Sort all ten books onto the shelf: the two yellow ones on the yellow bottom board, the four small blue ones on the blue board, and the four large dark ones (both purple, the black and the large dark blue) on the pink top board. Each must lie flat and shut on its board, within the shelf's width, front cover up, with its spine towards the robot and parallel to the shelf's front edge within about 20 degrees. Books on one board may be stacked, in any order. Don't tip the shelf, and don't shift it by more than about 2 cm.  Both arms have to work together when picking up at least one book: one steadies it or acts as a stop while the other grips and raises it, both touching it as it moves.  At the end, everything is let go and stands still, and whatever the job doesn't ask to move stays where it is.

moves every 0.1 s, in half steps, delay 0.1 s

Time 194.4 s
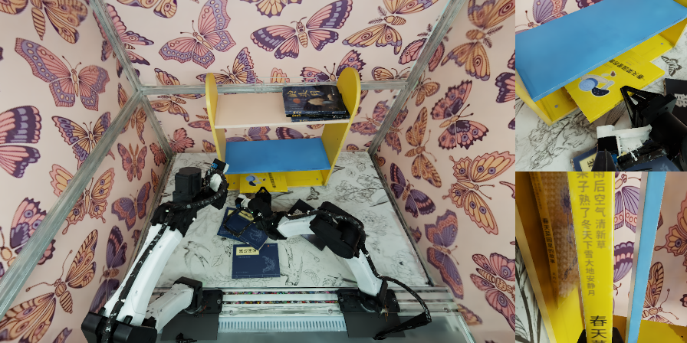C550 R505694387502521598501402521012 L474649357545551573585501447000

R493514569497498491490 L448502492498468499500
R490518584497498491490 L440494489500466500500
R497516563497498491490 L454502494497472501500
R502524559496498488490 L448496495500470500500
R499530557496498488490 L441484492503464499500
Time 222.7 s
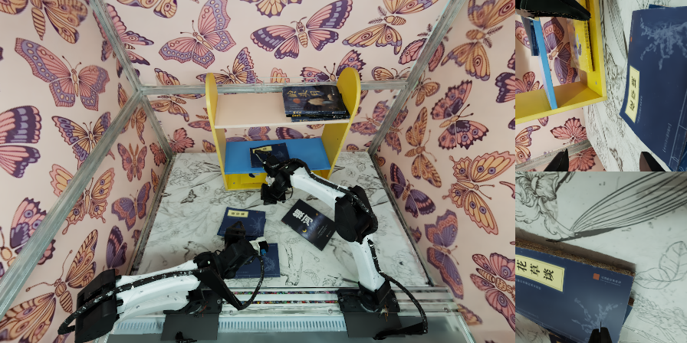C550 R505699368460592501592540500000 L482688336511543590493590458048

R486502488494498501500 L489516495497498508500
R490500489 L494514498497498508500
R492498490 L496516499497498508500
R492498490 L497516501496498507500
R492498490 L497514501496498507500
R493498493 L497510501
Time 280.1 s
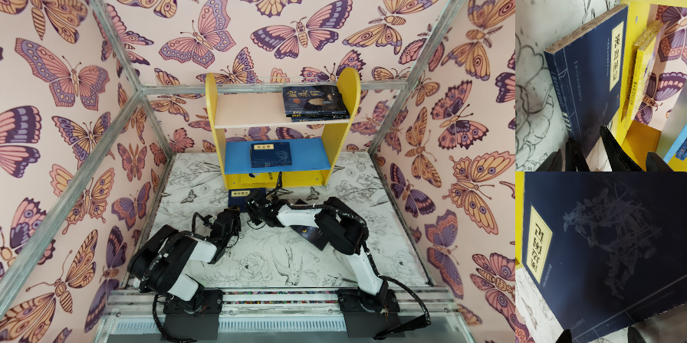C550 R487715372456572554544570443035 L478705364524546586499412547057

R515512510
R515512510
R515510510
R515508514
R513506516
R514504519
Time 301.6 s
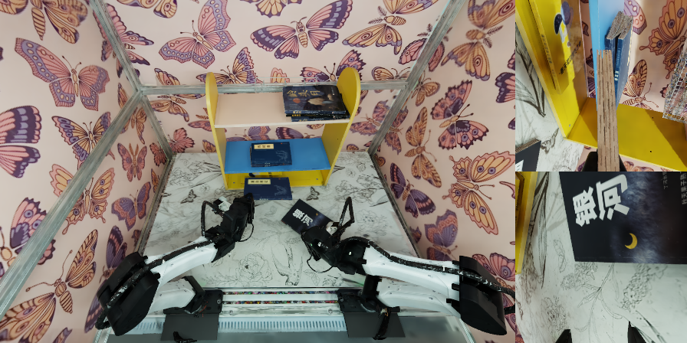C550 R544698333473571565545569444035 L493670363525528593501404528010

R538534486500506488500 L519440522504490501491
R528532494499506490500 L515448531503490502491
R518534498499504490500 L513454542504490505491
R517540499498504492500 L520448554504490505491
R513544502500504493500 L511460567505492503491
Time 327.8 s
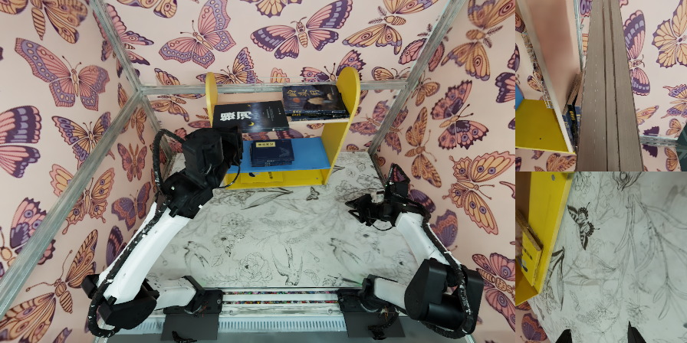C550 R588688357457572554543569442035 L488594368528510595499401511013

L509516563501510503490
L512502563506510499490
L512492565509510497490
L507490581512508496490
L505492565509506497490
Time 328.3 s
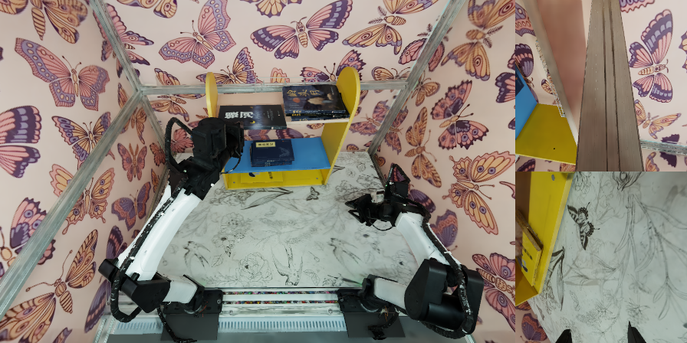C550 R588688357457572554543569442035 L488601382530516594502401516013

L506504564508508498490
L507508562511508498490
L504502560512506496490
L502516559511506498490
L502526552510506499490
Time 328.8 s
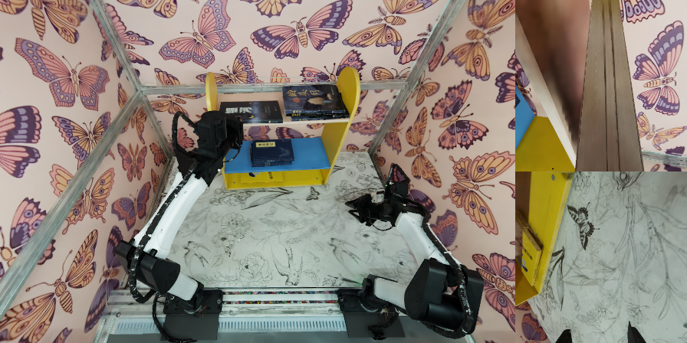C550 R588688357457572554543569442035 L487606395530516594501401516013

L503528543510506499490
L505538532507506500490
L508540524506506499490
L509534520506504499490
L507524512504504501519
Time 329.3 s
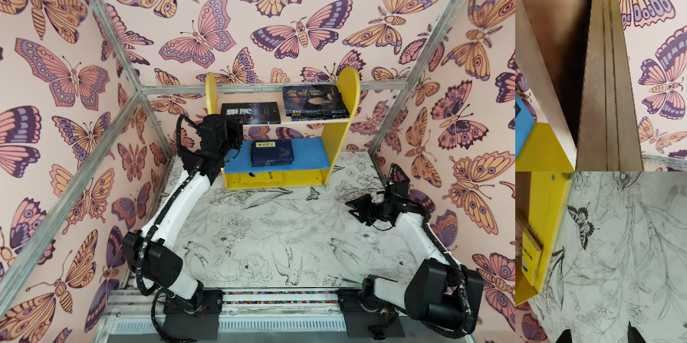C550 R588688357457572554543569442035 L486612400531514594501401514013

L506526506500504500519
L504528501496504502537
L503536495492504502522
L503536492489502502533
L503536488487502501523
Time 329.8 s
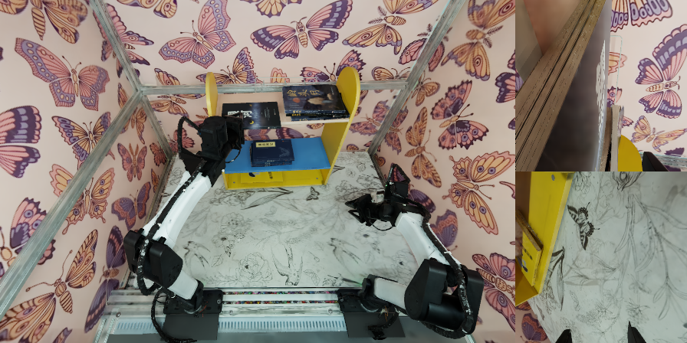C550 R588688357457572554543569442035 L487612401531511594500401512058

L504540486484502502529
L503546488483502503518
L504552491482504505509
L504556493481504507500
L505558496481502507500
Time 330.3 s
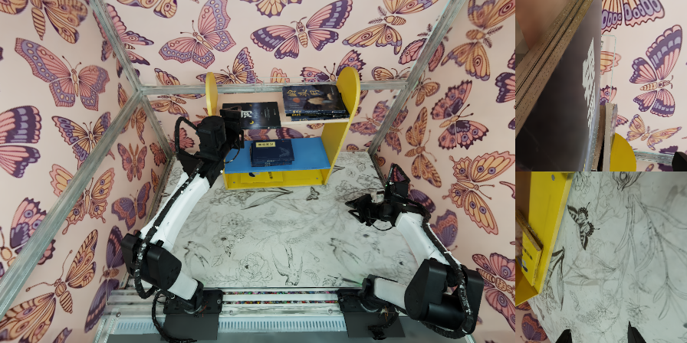C550 R588688357457572554543569442035 L486610399531509594498401511091

L505558496481502507500
L505556496482502505500
L505556496482504505500
L505548496485502505500
L504534498489502502500
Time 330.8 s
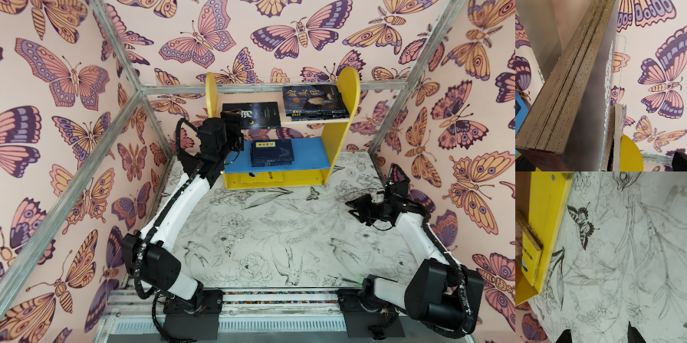C550 R588688357457572554543569442035 L486614399531514594499401515091

L504514498494502501500
L501504498
hold
hold
hold
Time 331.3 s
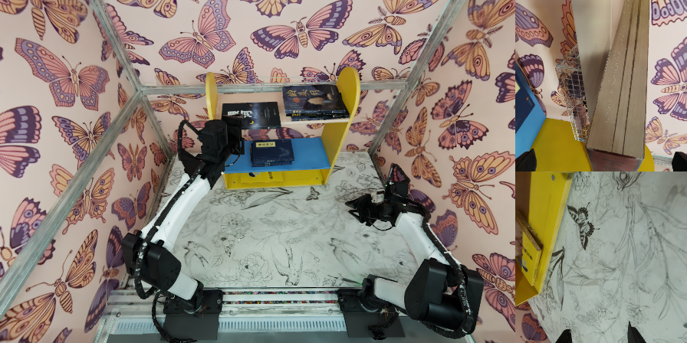C550 R588688357457572554543569442035 L486618399532519593501402519091

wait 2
L500500500
L499502497
L500508488
L501512479
L501506465
L502494456
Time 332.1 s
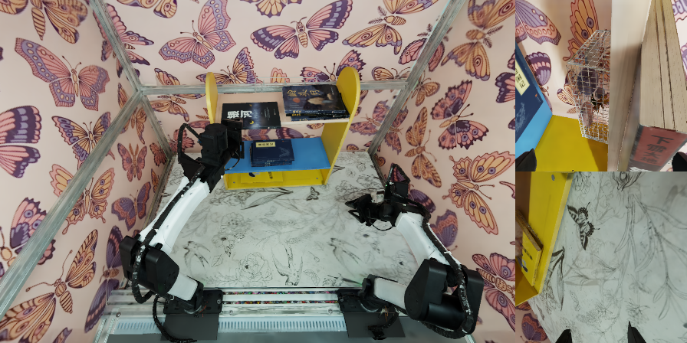C550 R588688357457572554543569442035 L487621396533521592502402522091

L502484461507498497500
L498482470507496497500
L502484487506494499500
L507490497503494499500
L518488505500494500490
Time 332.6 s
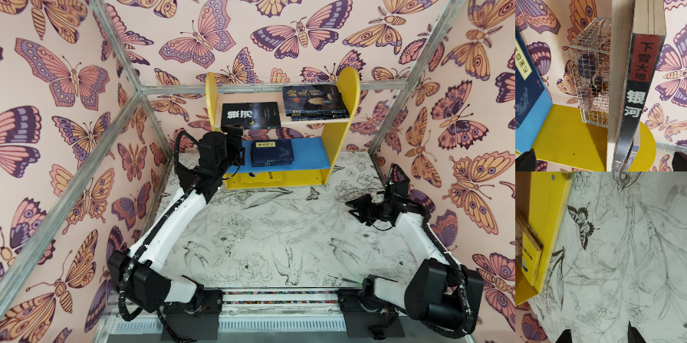C550 R588688357457572554543569442035 L488619388535519592501402519091

L526482505500494500490
L522478507500494500487
L517482511499494502492
L510490514497492501500
L510496514496492502500
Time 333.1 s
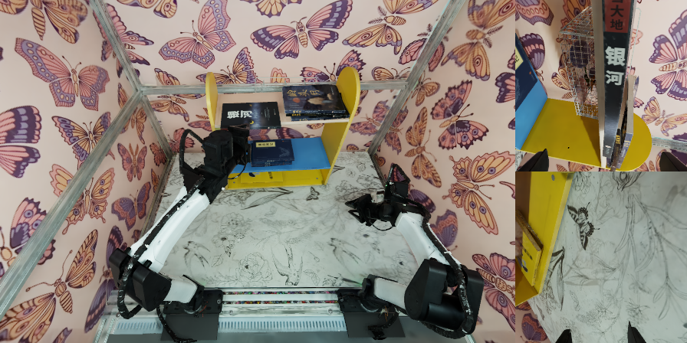C550 R588688357457572554543569442035 L493616386536517592500402518075

L511498512496494502500
L506498513496494502476
L501498513497494501476
L498500513499494502488
L500500512
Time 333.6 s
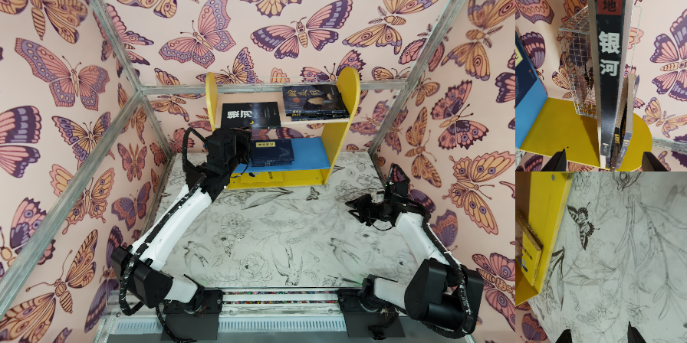C550 R588688357457572554543569442035 L494615386535519592501402520052

L501500513
L501500513
L500500512499496502476
L500500507499498502476
L499500502500498500488
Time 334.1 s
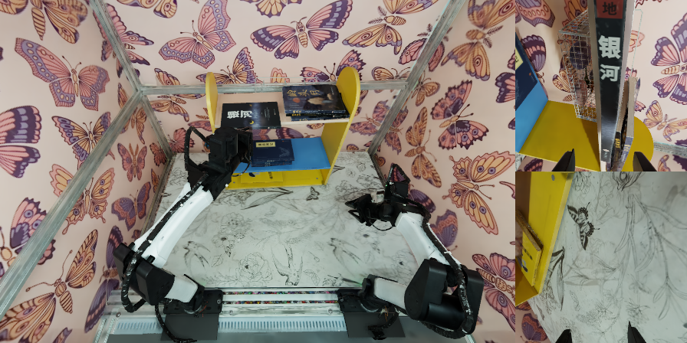C550 R588688357457572554543569442035 L494616387533519592501402520034

hold
hold
hold
L500500500500500500479
L500498500500500500479
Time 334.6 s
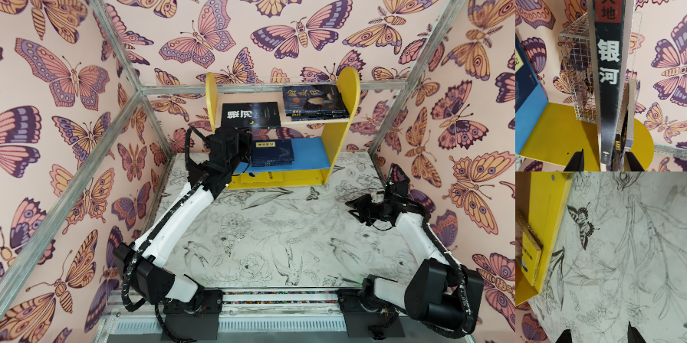C550 R588688357457572554543569442035 L494615388532520593501402520023

L500500500500500500490
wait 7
L504498512
L506500523
L505500532
L501502534
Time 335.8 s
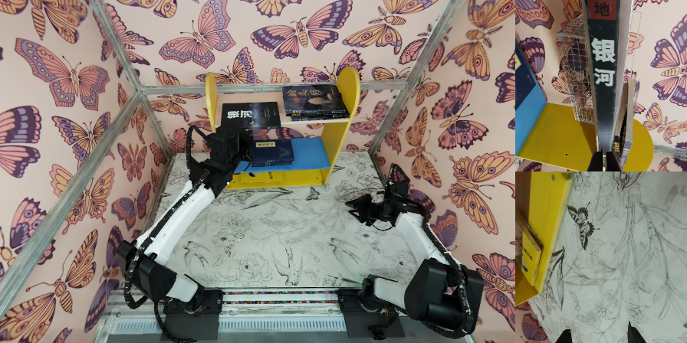C550 R588688357457572554543569442035 L495615389532520593501402520004

L501498532
L496492531
L496492531
L498494532
L497498534
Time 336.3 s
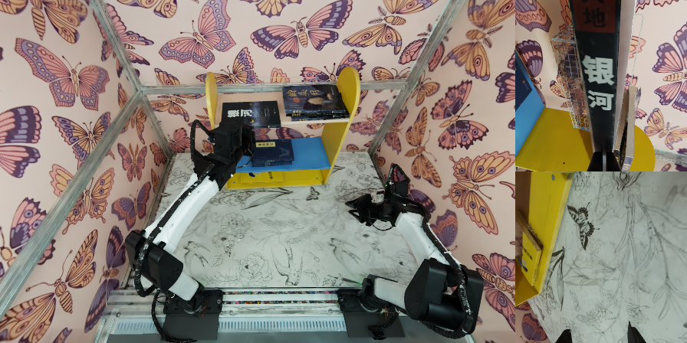C550 R588688357457572554543569442035 L496615395532520593501402521004

L496500536
L496502536
L496502536
L497502527
L497502519
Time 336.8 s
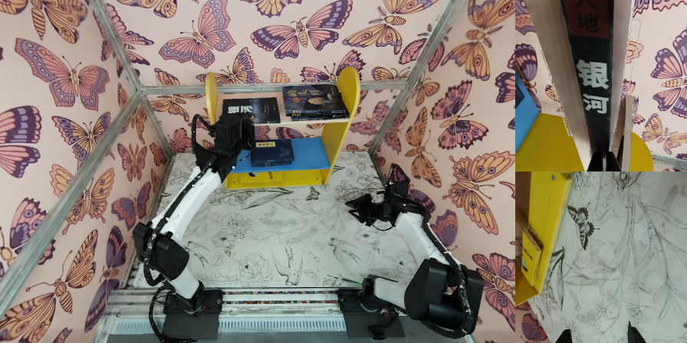C550 R588688357457572554543569442035 L496615401532519593500402520004

R500500500500500500506 L499504502
R499500502500500500506 L498502489
R500500500500500500513 L498500458499504502505
R500500500500500500510 L501500429499504502505
R500500500500500500506 L498498422
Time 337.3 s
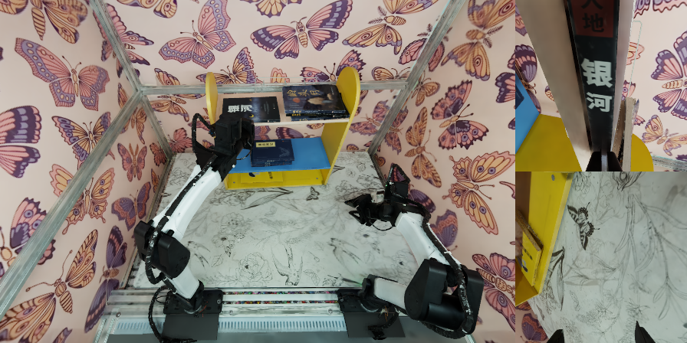C550 R588688357457572554543569442047 L495616401532520593500402521007

R500500500500500500511 L496488421502502501531
R500500500500500500510 L492490432503498499531
R500500500500500500505 L489504443499496502516
L492510461
R500500500500500500511 L492510468496498502531
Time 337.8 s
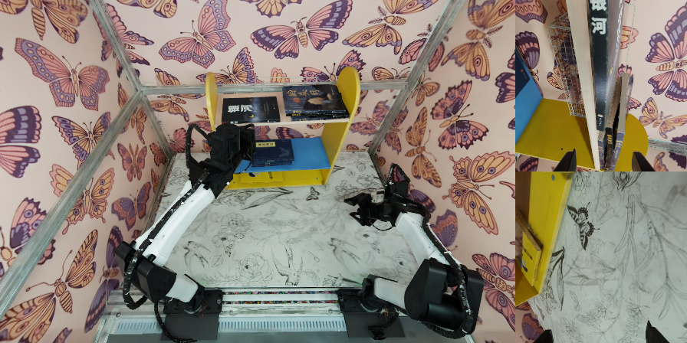C550 R588688357457572554543569442059 L497612387534518592500402519039

R500500500500500500511 L491514473496498502531
R500500500500500500506 L494514470496498502516
L495510471
L493508474
L492510476
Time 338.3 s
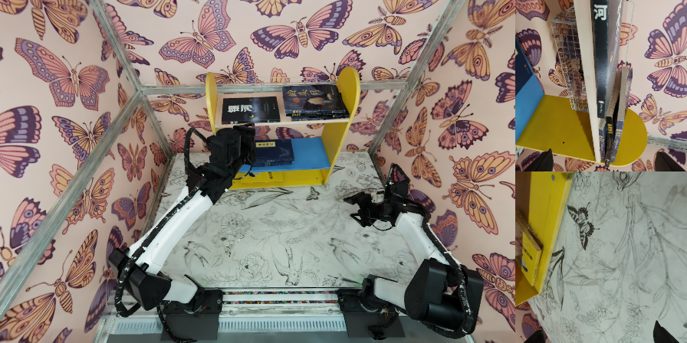C550 R588688357457572554543569442069 L497611382534518592500402519069

L492514476
L494514477
L492514483
L492514490
L492516495
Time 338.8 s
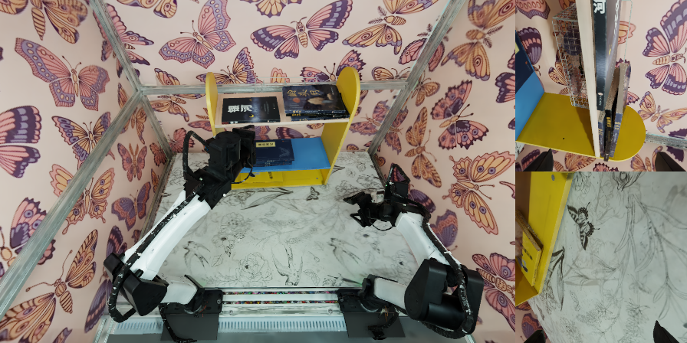C550 R588688357457572554543569442069 L497611379533517593500402518069

L494516494
L494516494
L494516494
L496512495
L497504498
L498500499
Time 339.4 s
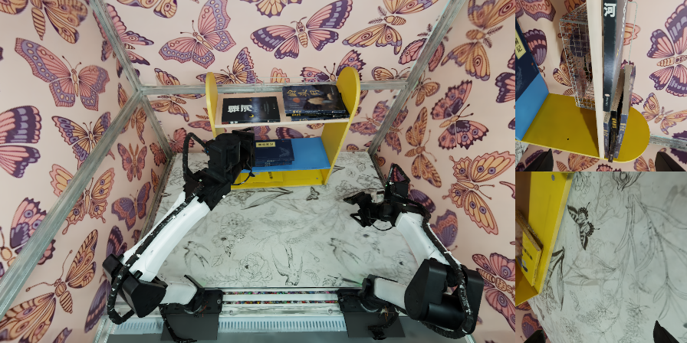C550 R588688357457572554543569442069 L496613378533519593501402520069

hold
hold
hold
hold
hold
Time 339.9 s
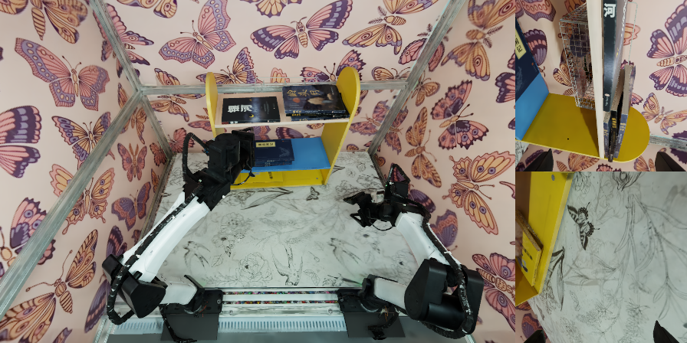C550 R588688357457572554543569442069 L496613378533519593501402520069

hold
hold
hold
hold
hold
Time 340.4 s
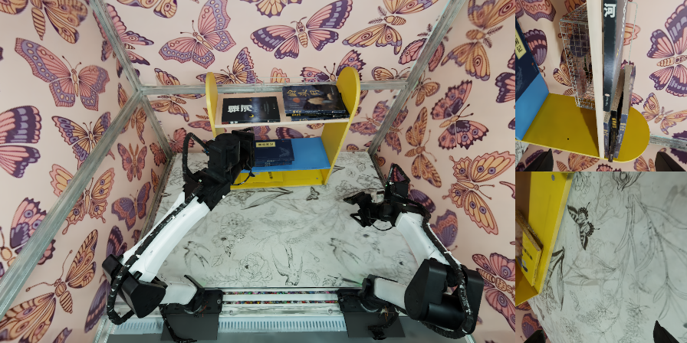C550 R588688357457572554543569442069 L496613378533519593501402520069

hold
hold
